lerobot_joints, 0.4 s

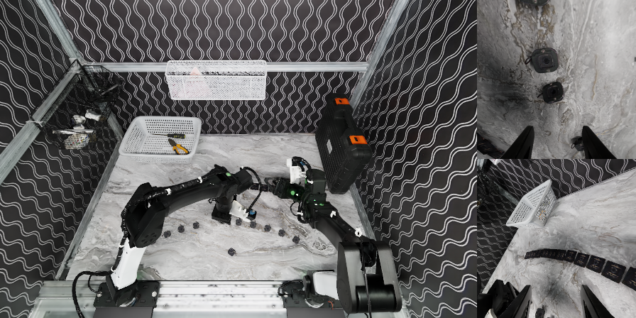R joints 2 74 32 16 -41 25, 346 -182 166, 65 68 -34, 36 -67 -65, 50. L joints -53 122 99 -69 -2 53, 253 -4 65, 0 6 -100, -97 25 2, 48. Camera -125 -62 879, 63 0 -78, 0 -100 0
{"right_j1.pos": 2.4, "right_j2.pos": 74.2, "right_j3.pos": 32.3, "right_j4.pos": 15.8, "right_j5.pos": -40.6, "right_j6.pos": 25.1, "right_grip.pos": 53, "left_j1.pos": -52.7, "left_j2.pos": 122.4, "left_j3.pos": 99.3, "left_j4.pos": -69.2, "left_j5.pos": -2.3, "left_j6.pos": 53.1, "left_grip.pos": 52}

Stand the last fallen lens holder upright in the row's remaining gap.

{"right_j1.pos": 0.9, "right_j2.pos": 74.0, "right_j3.pos": 31.5, "right_j4.pos": 14.1, "right_j5.pos": -32.3, "right_j6.pos": 20.1, "right_grip.pos": 54, "left_j1.pos": -54.4, "left_j2.pos": 128.9, "left_j3.pos": 109.0, "left_j4.pos": -77.0, "left_j5.pos": -5.1, "left_j6.pos": 38.5, "left_grip.pos": 54}
